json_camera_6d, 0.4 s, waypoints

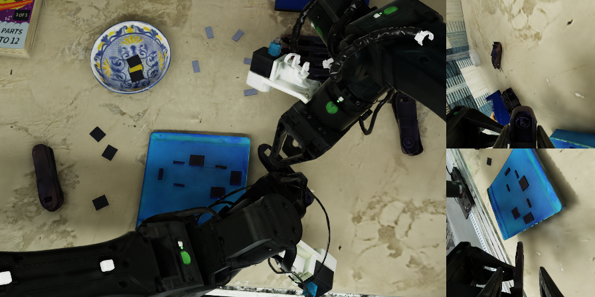R 81 5 785, -53 56 63, 53 -37 77, 39. L 88 52 785, 54 -37 76, -53 55 64, 26. Camera 860, -4 -31 -95
{"right": {"position": [0.081, 0.005, 0.785], "rotation": [-0.666, -0.739, 0.102, 0.526, -0.368, 0.766], "gripper": 0.039}, "left": {"position": [0.088, 0.052, 0.785], "rotation": [0.656, 0.747, -0.106, -0.529, 0.555, 0.642], "gripper": 0.026}}

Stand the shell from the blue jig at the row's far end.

{"right": {"position": [0.075, 0.010, 0.792], "rotation": [-0.663, -0.743, 0.097, 0.527, -0.371, 0.765], "gripper": 0.038}, "left": {"position": [0.088, 0.052, 0.785], "rotation": [0.656, 0.747, -0.106, -0.529, 0.555, 0.642], "gripper": 0.000}}
